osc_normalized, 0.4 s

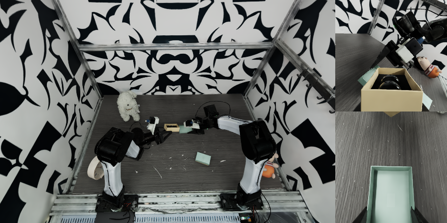R 395 -78 65, 18 72 -67, 95 6 32, 50. L 340 52 133, 38 -93 1, -83 -33 45, 46. Camera -124 65 886, 63 -1 -78, -1 -100 0

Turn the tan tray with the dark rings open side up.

[-0.017, -0.026, -0.119, -0.054, 0.290, -0.056, -0.07, 0.141, 0.054, -0.080, 0.111, -0.292, -0.072, 0.03]
